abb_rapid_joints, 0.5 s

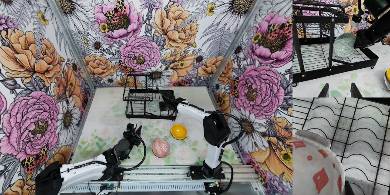R joints 32 111 83 -28 9 16, 432 -69 119, 56 16 -82, 22 -97 -4, 6. L joints -60 45 9 29 -36 -10, 222 113 195, 91 -41 -11, -40 -91 10, 26. Camera -129 70 892, 64 -1 -77, -1 -100 0
T_ROB_R: MoveAbsJ [32.1,110.7,83.1,-28.3,8.8,16.4], vmax, fine, tool0;
T_ROB_R: g_MoveTo 6.3;
T_ROB_L: MoveAbsJ [-60.0,45.0,9.2,28.8,-35.6,-9.9], vmax, fine, tool0;
T_ROB_L: g_MoveTo 25.8;

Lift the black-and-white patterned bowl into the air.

T_ROB_R: MoveAbsJ [29.1,126.0,95.9,-5.6,12.0,9.3], vmax, fine, tool0;
T_ROB_R: g_MoveTo 0.0;
T_ROB_L: MoveAbsJ [-37.0,36.3,24.0,-25.0,-10.3,-26.1], vmax, fine, tool0;
T_ROB_L: g_MoveTo 34.2;
